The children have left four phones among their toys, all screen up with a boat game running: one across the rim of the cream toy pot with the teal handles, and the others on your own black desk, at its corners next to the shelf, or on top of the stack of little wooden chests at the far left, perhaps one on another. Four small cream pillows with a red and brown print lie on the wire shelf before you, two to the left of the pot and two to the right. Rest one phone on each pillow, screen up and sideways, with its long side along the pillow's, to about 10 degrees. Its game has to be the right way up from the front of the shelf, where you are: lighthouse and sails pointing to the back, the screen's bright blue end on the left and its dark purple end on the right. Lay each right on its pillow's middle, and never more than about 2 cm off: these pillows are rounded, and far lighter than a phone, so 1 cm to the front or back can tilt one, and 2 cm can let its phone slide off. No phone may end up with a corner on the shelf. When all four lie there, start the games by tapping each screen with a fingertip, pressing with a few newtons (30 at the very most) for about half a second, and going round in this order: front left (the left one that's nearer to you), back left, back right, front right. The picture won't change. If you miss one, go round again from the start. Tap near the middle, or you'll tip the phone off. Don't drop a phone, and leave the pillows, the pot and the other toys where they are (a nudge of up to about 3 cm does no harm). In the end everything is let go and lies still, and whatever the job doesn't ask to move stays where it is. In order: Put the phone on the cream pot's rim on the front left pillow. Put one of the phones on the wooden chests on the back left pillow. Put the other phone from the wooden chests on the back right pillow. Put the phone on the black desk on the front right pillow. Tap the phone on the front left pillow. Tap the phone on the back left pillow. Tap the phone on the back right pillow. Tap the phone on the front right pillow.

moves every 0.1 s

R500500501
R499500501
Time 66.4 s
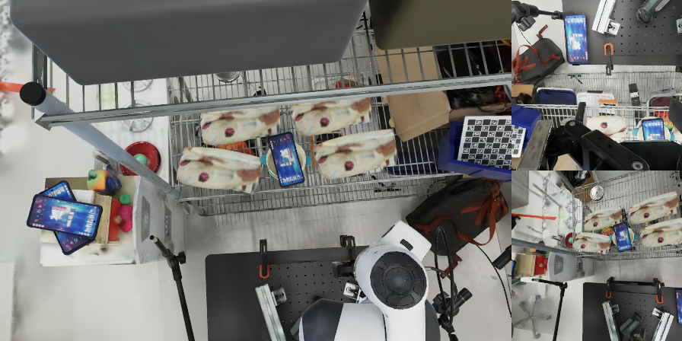C579 R557721240517599500402517494089e540651119

R495512513
R491523524499499501500
R483541540498498502500
R477556552496497503500
R471565560494497504500
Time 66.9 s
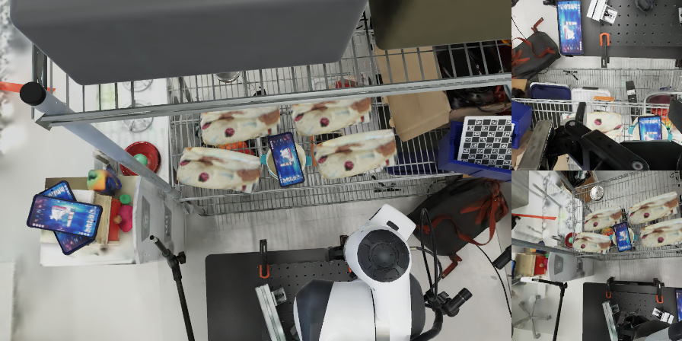C579 R553731250516599500402516490089e541646131

R469569563494497505500
R468569565494497505500
R468566567494497504500
R468566567494497504500
R468566568494498504500
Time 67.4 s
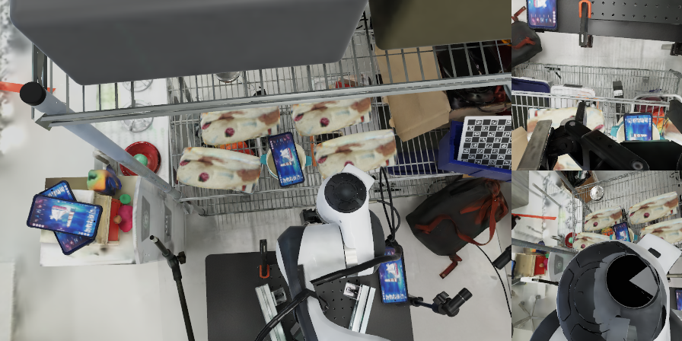C579 R544754268512599495402511484089e541638162

R468568568495498505500
R468569568495498505500
R469570568496498505500
R468570569496497505500
R468569570496497505500
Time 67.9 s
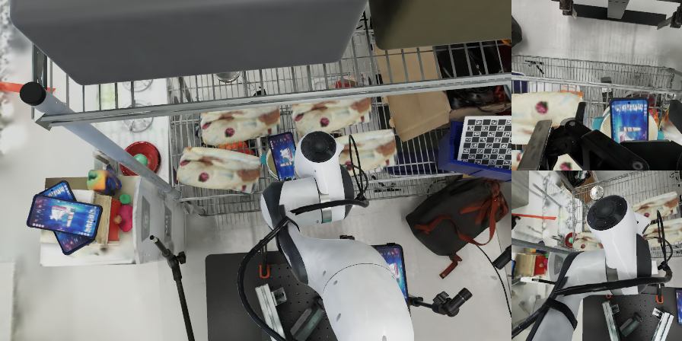C579 R533779289508599490402506480089e539645197

R468569571496496505500
R469566568497497504500
R471564565498497504500
R476555553499498503500
R481546542
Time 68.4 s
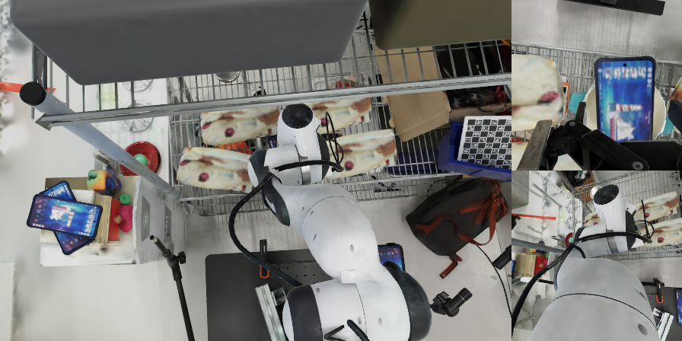C579 R523804310505599486403502476089e535665225

R488531529
R492519520
R495508513
R496501509
R496499507
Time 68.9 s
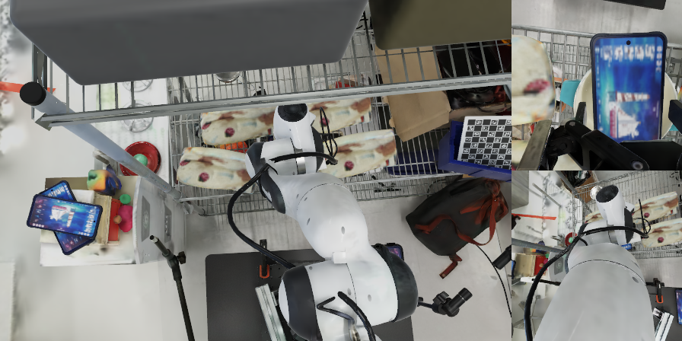C579 R522811315505599486403501476089e534673231

R496498505
R496499504
R497500503
R498500502
hold
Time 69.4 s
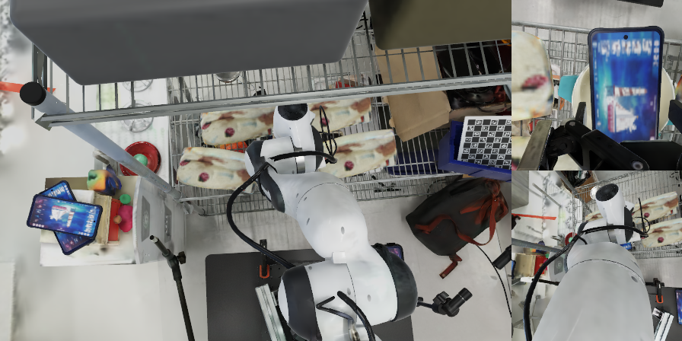C579 R521810316504599486403500476089e534673231

hold
hold
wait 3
R500506502
R500511504
R500515504
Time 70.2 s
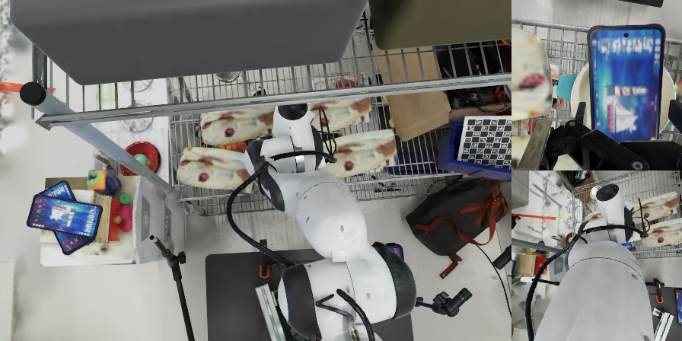C579 R520812317503599486403500476089e534674232

R500517504
R500512501
R500506499
hold
hold
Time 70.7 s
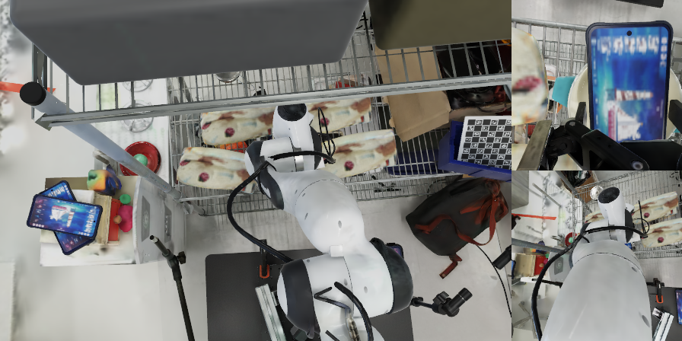C579 R520815317503599485403500476089e534676233

R500498500
R500498500
R500498499
R500498498
R501498498
R501498497
R501498497
R501498497
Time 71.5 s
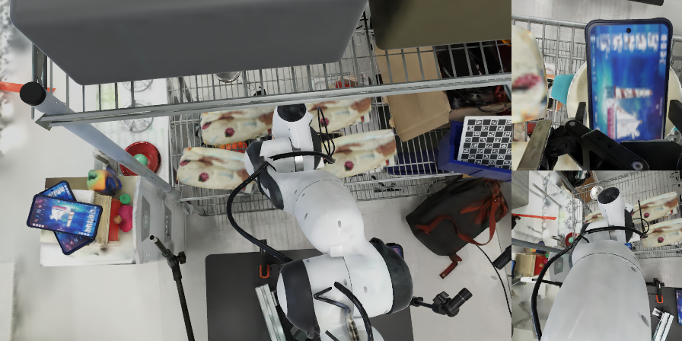C579 R520815317503599486403500476089e534676233

R501498498
R501498498
R501498499
hold
hold
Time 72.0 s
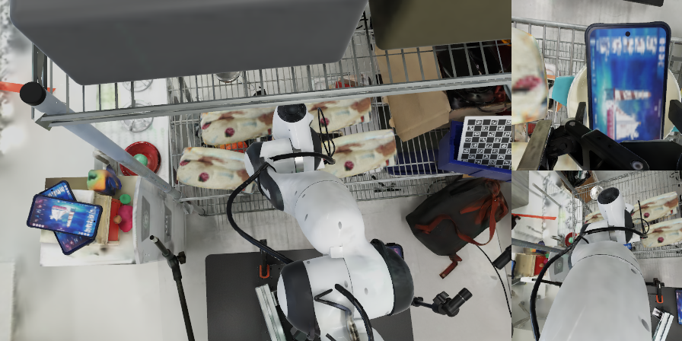C579 R520815316503599486403500476089e534675233

hold
hold
hold
R501501501500500500460
R500501501500500500460
R500501501500500500460
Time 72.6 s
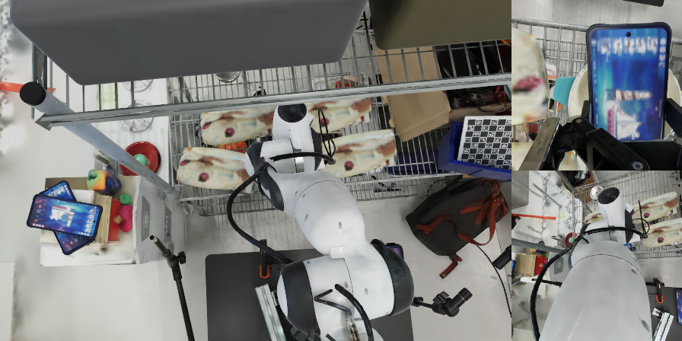C579 R520815316503599486403500476079e534675233

R500502500500500500460
R500501500500500500460
R500501501500500500460
R500496501
R500490501
R500481501
R500472500
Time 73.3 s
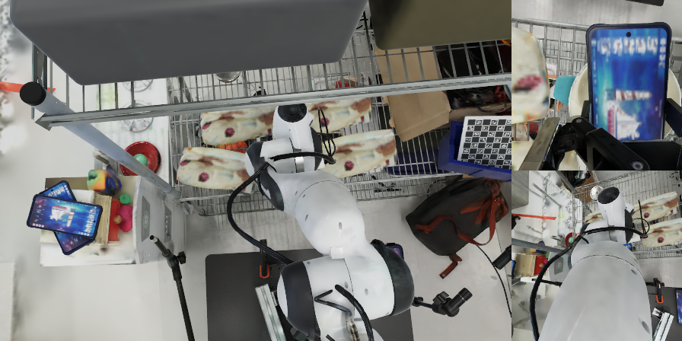C579 R520814317503599486403500476079e534675233

R500470500
R500472497
R500479494
R500486493
R500490492
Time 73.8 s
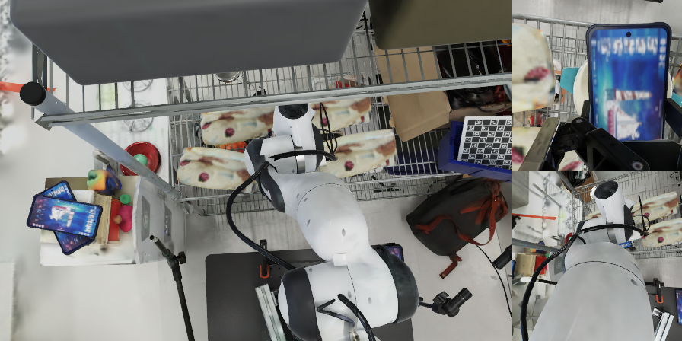C579 R520808318503599489403500476079e534672230

R500492493
R500492494
R500492495
R499492496
R499494497
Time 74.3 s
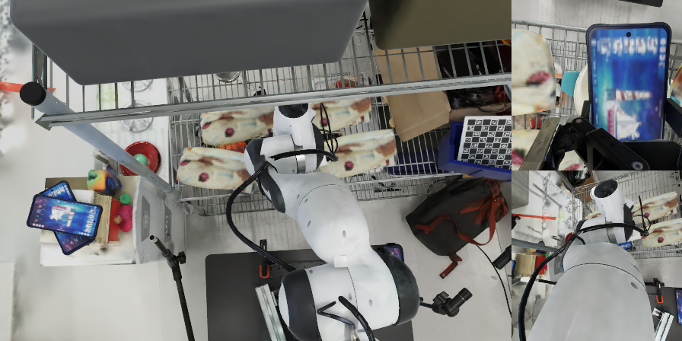C579 R521806317504599487403500476079e534671230

R499497498
hold
R498502499
R499502500
hold
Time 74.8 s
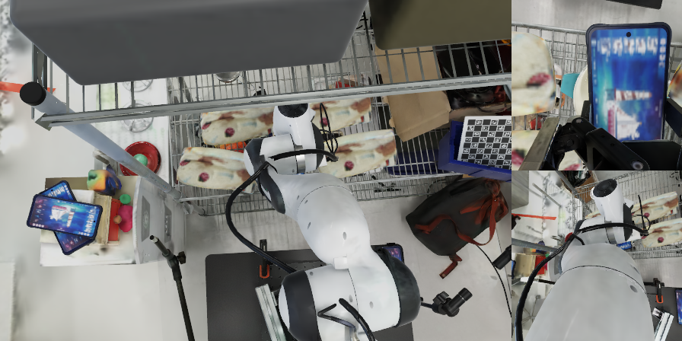C579 R520806316504599486403500476079e534670229

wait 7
R499501501
R499501501
R499501501
hold
hold
hold
R499499501
R497496501
R486490500502512500490
R475483498503525500490
R464480497504541499490
R457479495505550499490
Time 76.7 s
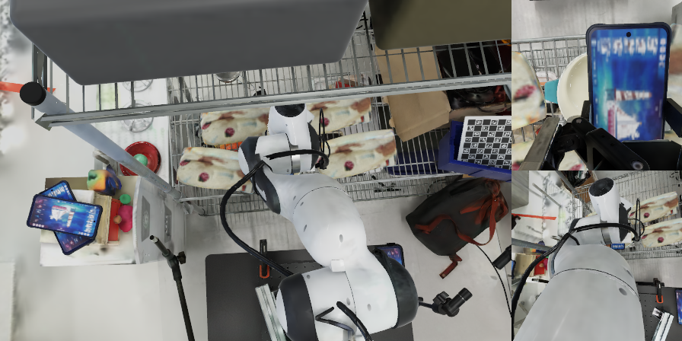C579 R513803317498599487400498501079e532669228

R452483493504556499490
R451487490503558499490
R451491490502560499490
R451494490501560499490
R452498491500561500490
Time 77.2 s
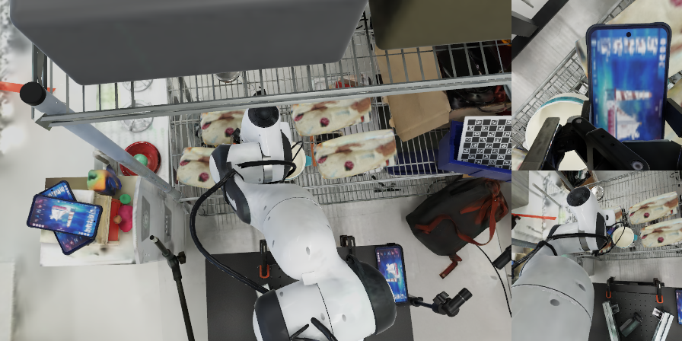C579 R493800315490599493422497562079e524667225

R453501492499561501490
R457507494498560502490
R460513495497559503490
R464524498497554502490
R468533499496549502490
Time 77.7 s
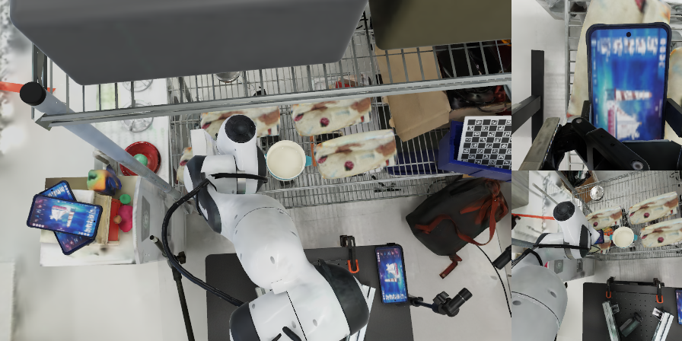C579 R473803312481598499491500600079e514669222

R475539501498535501490
R481541504499523500490
R489533507500513499490
R494525509501508499490
R497513510501505499490
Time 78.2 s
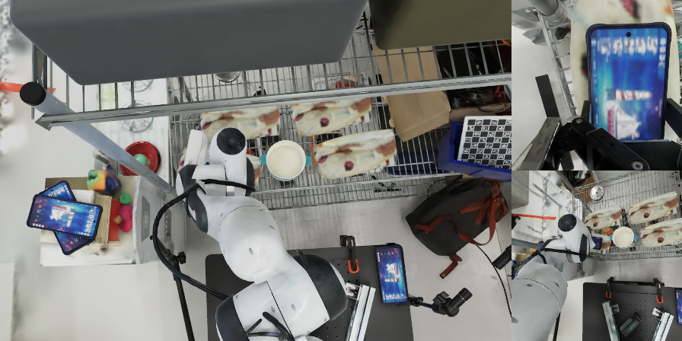C579 R467815310481598500514503599079e508675225

R497505509502503499490
R497501508
R498500507
R498501506
R499501505
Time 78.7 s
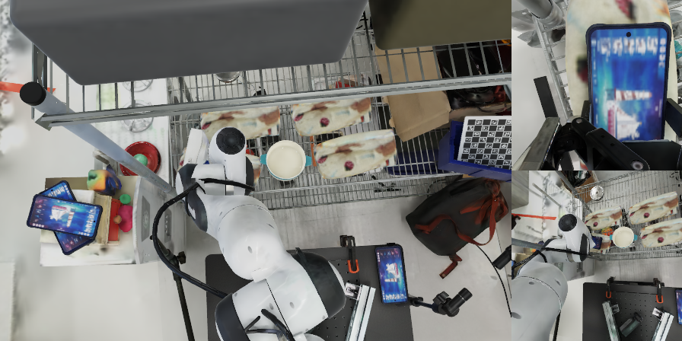C579 R467816311480598501516502599079e508677226

R499501504
R500502503
R500502502
hold
hold
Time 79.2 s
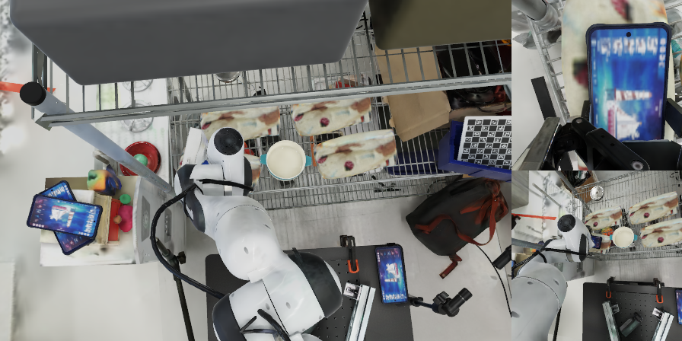C579 R466817312481598502517501599079e507677225

hold
hold
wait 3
R500500499499500500514
R500500499499500500510
R500500499499500500510
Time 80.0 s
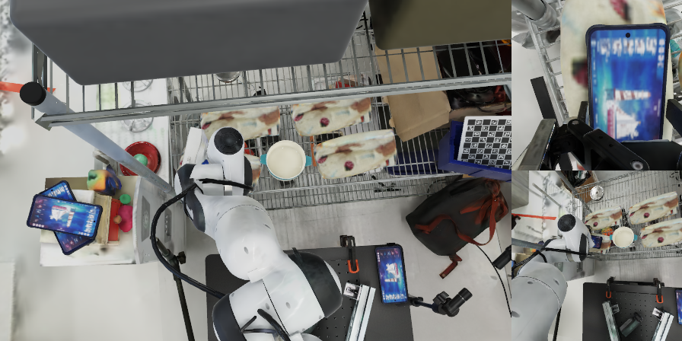C579 R467816312481598503517501599087e507677225

hold
R501493497
R502485496
R506463491
R510442485
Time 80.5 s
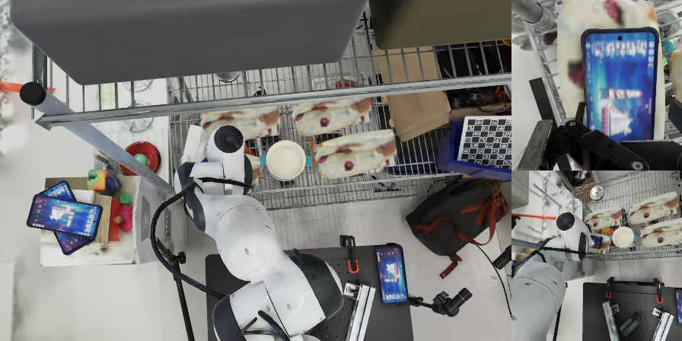C579 R466815314481598503517500598089e507677225

R516422473
R522411462
R527407451498499498500
R530408444498499497500
R530411438498499496500
